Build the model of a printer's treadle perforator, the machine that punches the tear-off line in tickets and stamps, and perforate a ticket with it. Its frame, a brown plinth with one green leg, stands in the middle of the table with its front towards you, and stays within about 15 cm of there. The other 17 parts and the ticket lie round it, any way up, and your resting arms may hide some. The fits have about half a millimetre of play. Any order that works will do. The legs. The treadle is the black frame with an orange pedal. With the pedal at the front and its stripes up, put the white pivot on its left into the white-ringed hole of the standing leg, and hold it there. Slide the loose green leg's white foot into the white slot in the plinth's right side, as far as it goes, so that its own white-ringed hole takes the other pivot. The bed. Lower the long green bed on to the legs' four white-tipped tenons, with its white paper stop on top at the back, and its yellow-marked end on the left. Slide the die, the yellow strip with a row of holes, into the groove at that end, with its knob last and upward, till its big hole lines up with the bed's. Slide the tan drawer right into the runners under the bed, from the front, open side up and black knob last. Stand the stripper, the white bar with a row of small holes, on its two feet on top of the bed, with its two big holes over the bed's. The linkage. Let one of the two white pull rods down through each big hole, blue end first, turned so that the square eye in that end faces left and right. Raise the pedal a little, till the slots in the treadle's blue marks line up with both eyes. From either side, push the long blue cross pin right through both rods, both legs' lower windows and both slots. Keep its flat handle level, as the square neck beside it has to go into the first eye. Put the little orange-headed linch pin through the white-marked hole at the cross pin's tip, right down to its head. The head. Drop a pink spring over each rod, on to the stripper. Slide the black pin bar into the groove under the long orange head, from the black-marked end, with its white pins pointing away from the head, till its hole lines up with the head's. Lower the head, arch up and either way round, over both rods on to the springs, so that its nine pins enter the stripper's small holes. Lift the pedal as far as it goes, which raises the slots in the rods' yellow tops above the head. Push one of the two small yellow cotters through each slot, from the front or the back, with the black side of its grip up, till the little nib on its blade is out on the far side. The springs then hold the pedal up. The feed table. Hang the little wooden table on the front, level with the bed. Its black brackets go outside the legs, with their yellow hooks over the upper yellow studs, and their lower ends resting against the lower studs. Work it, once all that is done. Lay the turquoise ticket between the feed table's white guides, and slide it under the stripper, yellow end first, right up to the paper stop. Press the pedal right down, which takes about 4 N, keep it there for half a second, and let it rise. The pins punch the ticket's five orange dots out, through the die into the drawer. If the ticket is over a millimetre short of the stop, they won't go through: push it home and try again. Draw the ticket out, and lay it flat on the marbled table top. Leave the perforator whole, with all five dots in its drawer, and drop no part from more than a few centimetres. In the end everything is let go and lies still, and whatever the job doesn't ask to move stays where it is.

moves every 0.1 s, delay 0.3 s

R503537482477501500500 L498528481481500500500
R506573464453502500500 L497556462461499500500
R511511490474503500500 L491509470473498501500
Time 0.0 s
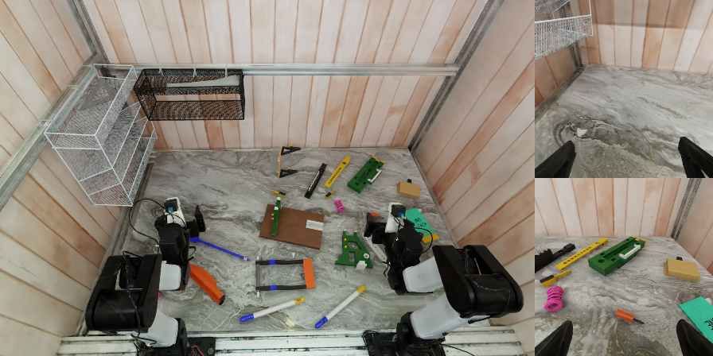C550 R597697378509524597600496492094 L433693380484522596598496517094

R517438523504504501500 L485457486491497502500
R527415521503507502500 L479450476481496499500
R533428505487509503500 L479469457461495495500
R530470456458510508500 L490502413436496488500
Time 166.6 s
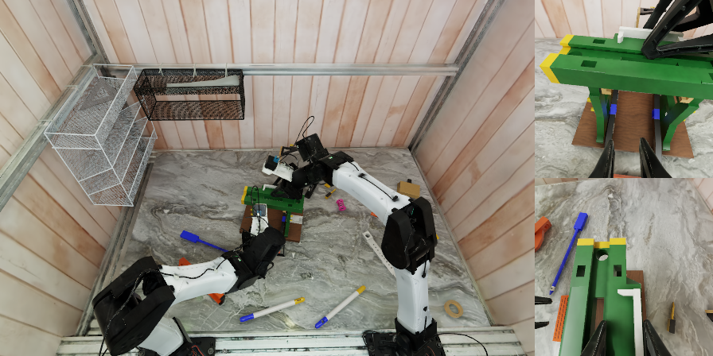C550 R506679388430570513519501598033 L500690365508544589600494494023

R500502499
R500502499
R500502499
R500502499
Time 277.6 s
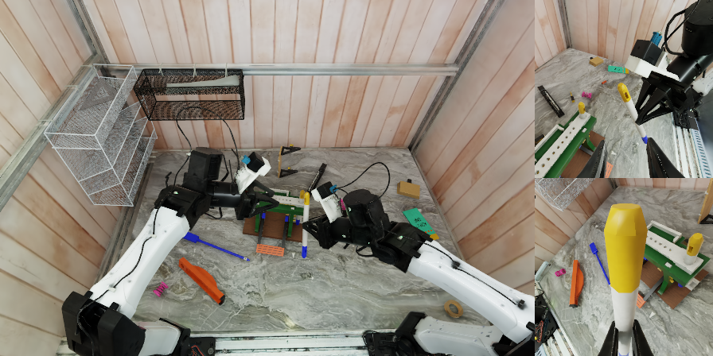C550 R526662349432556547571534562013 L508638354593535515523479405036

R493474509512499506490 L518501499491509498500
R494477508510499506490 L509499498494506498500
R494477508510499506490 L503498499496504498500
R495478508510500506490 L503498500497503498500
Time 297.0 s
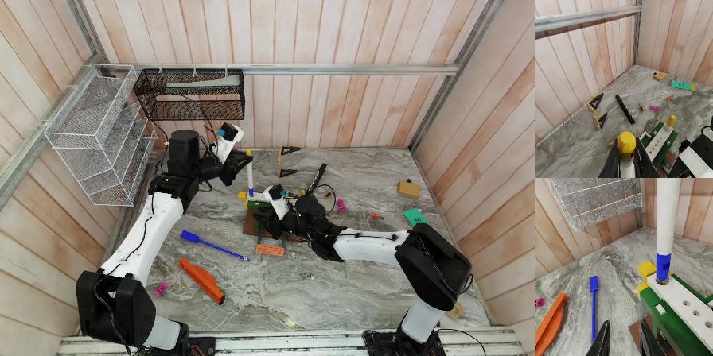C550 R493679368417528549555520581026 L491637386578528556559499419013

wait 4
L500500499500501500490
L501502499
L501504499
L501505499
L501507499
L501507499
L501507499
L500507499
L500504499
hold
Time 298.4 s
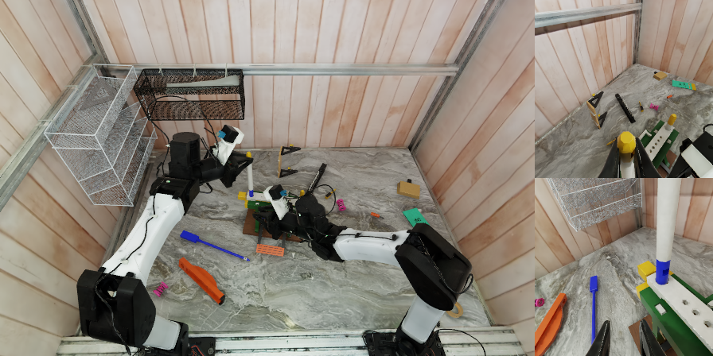C550 R493679368417528549555520581026 L491640386578528556559499419013

hold
hold
hold
hold
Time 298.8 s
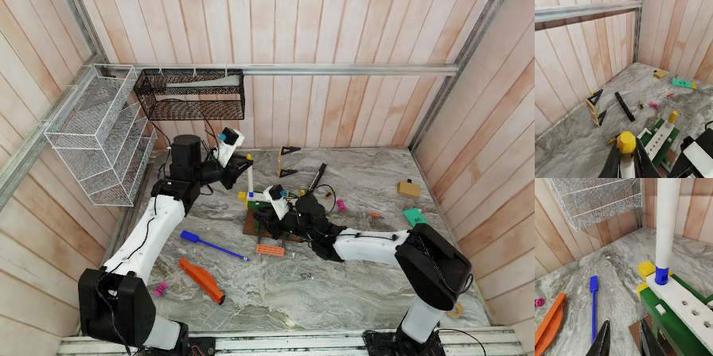C550 R493679368417528549555520581026 L491641386578529556559498419013

hold
hold
hold
hold
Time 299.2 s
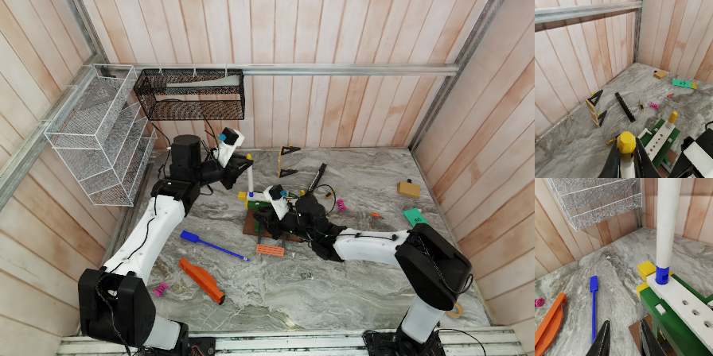C550 R493679368417528549555520581026 L491641386578528556559499419013

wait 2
L499508500501500500490
L497515500
L497525501
L498530502
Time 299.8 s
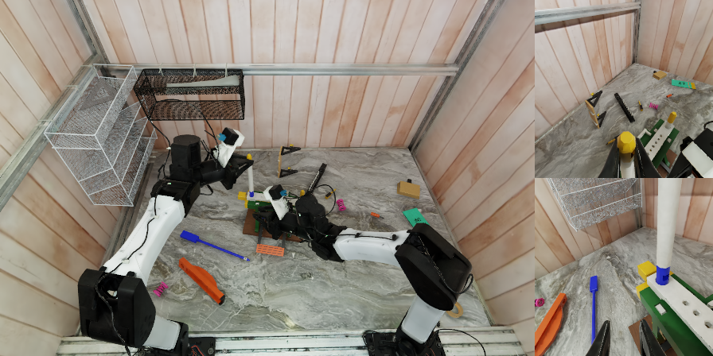C550 R493679368417528549555520581026 L492641386578528556558499419013

L499534502
L498535503
L498536504
L498536504
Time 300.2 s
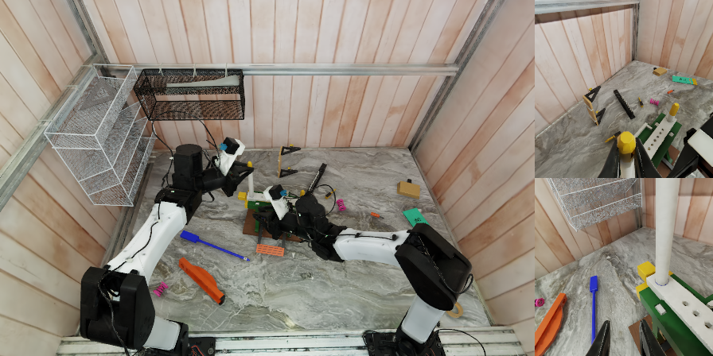C550 R493679368417528549555520581026 L492649385578527556558500418013

L499530505
L499530506497498500490
L499529506496498500490
L499530506496498500490
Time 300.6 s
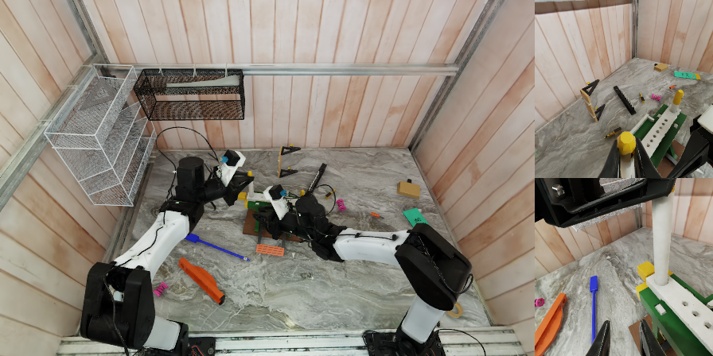C550 R493679368417528549555520581026 L491657384579525556558502418013

L498533507495498501490
L498534507493498502490
L498537508492497502490
L498540507491497503490
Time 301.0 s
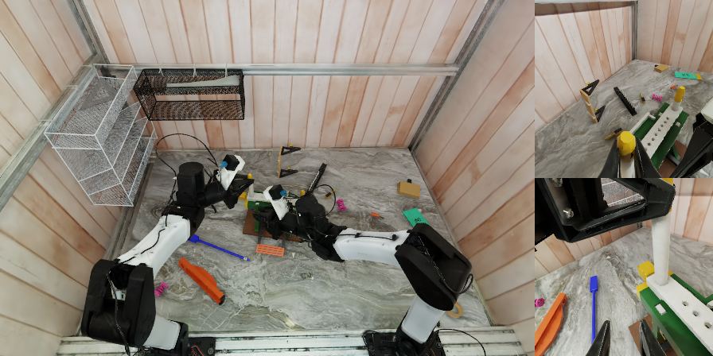C550 R493679368417528549555520581026 L491659384579522557557504418013

L497543507491497503490
L496546508490496504490
L496547508489496504490
L496547508489496505490
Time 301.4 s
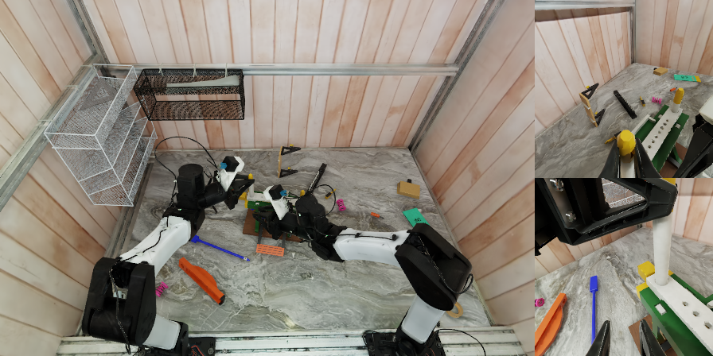C550 R493679368417528549555520581026 L492659384580519556556505418013

L495547508488495506490
L495547508488495506490
L495547508487495506490
L495547507487495506490
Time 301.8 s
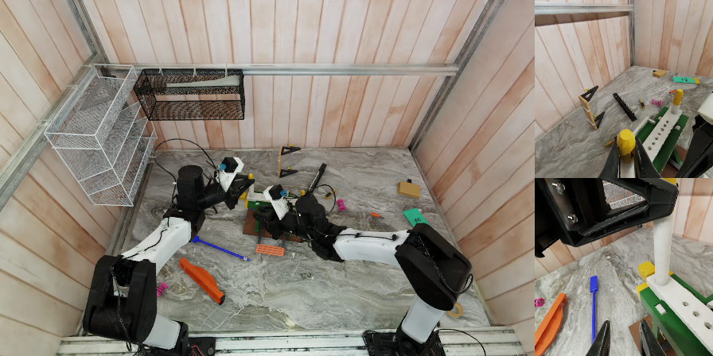C550 R493679368417528549555520581026 L492659384581516556556505417013

L495547507487495506490
L495547507487495506490
L495548507487495506490
L495547507487495506490
L495546507487495506490
L495547507487495506490
L495547507487495506490
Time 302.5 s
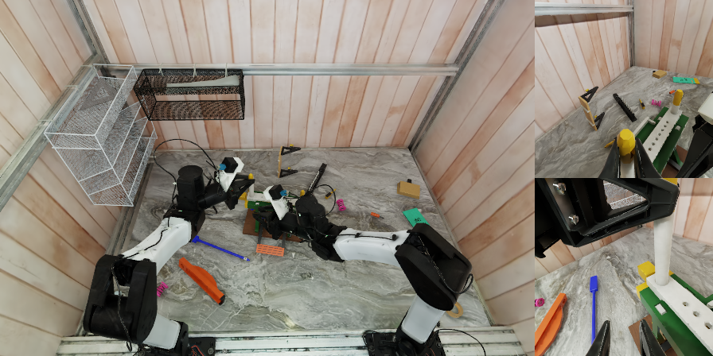C550 R493679368417528549555520581026 L492659384582516556556506417013

L495547507487495506490
L495546507487495506490
L500500500500500500490
hold
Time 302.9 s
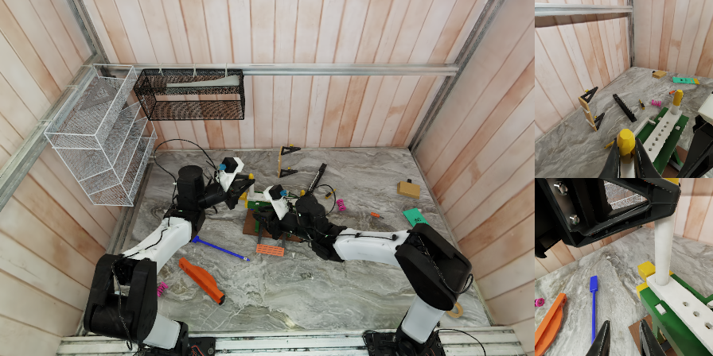C550 R493679368417528549555520581026 L492659384582516555555506417013

L500502501
L500502501
L498502503495497502490
L497503504490495504490
L497503504489495504490
L497504503490495504490
L497504501492496503490
L497505500494497502490
L496505501494497502490
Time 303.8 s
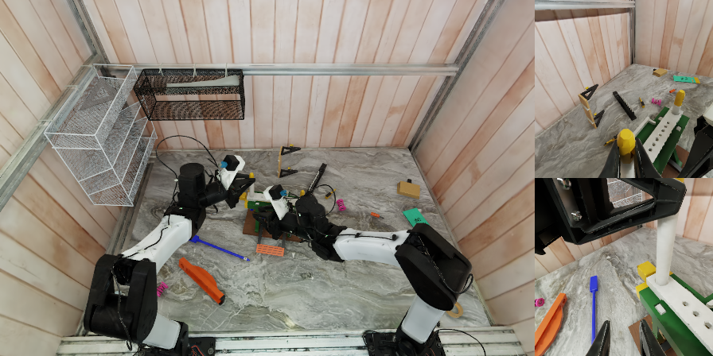C550 R493679368417528549555520581026 L492659385581519556556503417013

L494505503494497502490
L494506502494497502490
L495506501494497502490
L495509501494497502490
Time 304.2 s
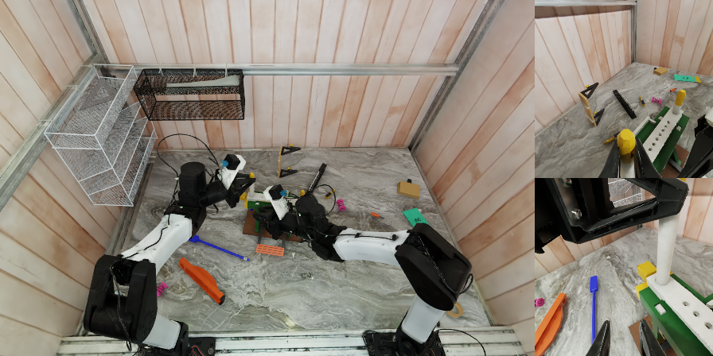C550 R493679368417528549555520581026 L493659385580520556557503418013

L495513501494497502490
L495516501494497502490
L495520501494497502490
L496524500494497502490
L497527500494498502490
L497531501493498502490
L498535502492498502490
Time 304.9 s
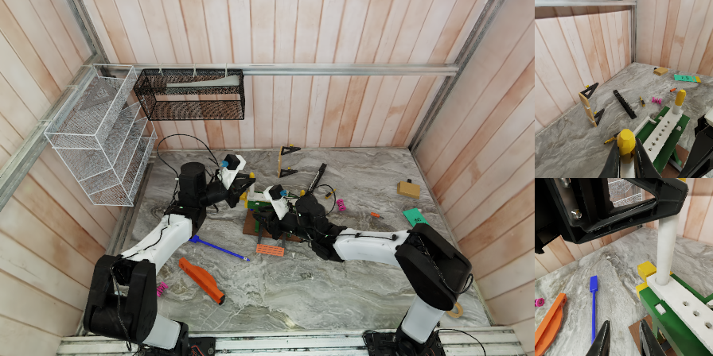C550 R493679368417528549555520581026 L493659385580520556557503418013

L498538502492498503490
L498541503491497503490
L497542503490497504490
L497545504489497504490
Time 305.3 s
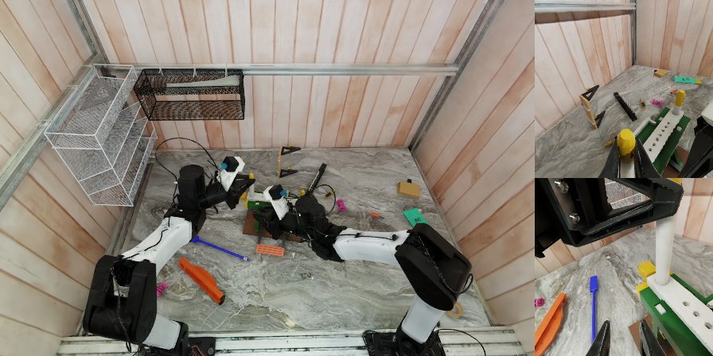C550 R493679368417528549555520581026 L492659384580517557557505418013

L497548504489497505490
L497550504488497505490
L498550503488498506490
L497549504487498506490
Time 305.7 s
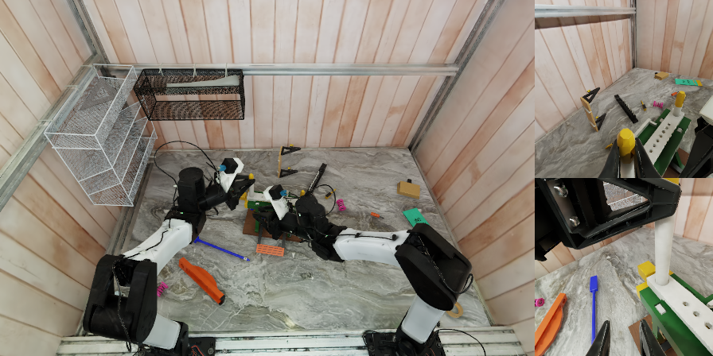C550 R493679368417528549555520581026 L492659384581514557557506418013

L497549504487497507490
L497549503486497507490
L497549503486497507490
L497550503486497507490
